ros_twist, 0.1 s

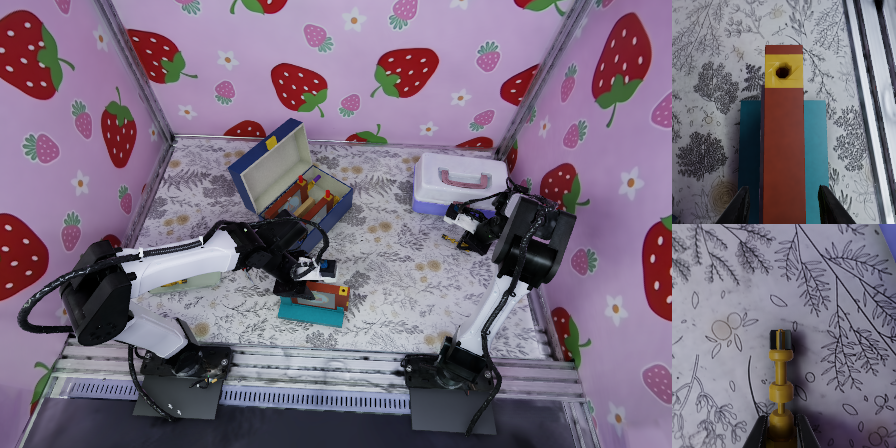R 353 -391 18, 19 34 -92, 85 -53 -2, 17. L 156 21 113, -6 -54 -84, -99 11 -1, 41. Camera -194 -42 911, 56 1 -83, 4 -100 1

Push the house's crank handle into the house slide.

right_twist: {linear: {x: -0.015, y: 0.020, z: 0.162}, angular: {x: -0.03, y: -0.04, z: -0.12}}
right_gripper: {position: 0.000}
left_twist: {linear: {x: -0.008, y: 0.018, z: 0.109}, angular: {x: 0.04, y: 0.03, z: 0.00}}
left_gripper: {position: 0.042}
